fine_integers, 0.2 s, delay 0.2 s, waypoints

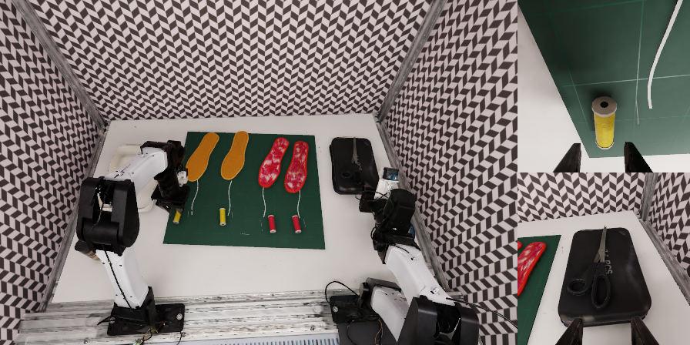R 320 -361 130, 91 -10 -39, -12 -99 -3, 38. L 306 251 45, -22 5 -97, -18 -98 0, 36. Camera -94 8 877, 54 -3 -84, -5 -100 1
32032,-36069,12995,25777,-1800,17081,3828,30613,25134,4518,-30834,2868,3466,3641

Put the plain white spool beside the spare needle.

32034,-36011,12990,25724,-1810,17113,3710,32463,30572,8122,-31104,1818,2025,3710
